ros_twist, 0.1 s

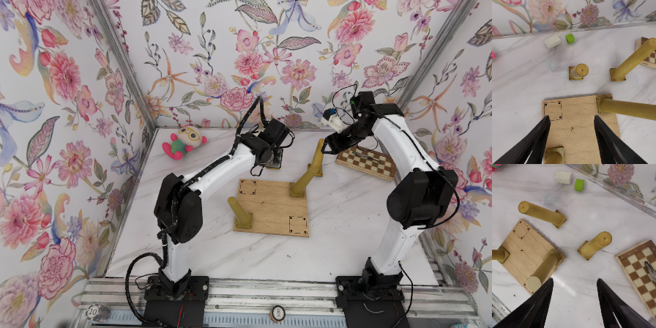R 425 -221 210, 30 33 -89, 55 -82 -12, 62. L 387 9 200, 57 -15 -80, -19 -98 5, 62. Camera -148 75 858, 61 1 -79, 0 -100 -1

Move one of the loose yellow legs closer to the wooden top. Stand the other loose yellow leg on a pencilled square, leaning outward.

right_twist: {linear: {x: 0.099, y: -0.028, z: -0.057}, angular: {x: -0.02, y: 0.10, z: -0.10}}
right_gripper: {position: 0.062}
left_twist: {linear: {x: 0.076, y: -0.074, z: -0.054}, angular: {x: -0.04, y: -0.02, z: 0.23}}
left_gripper: {position: 0.062}
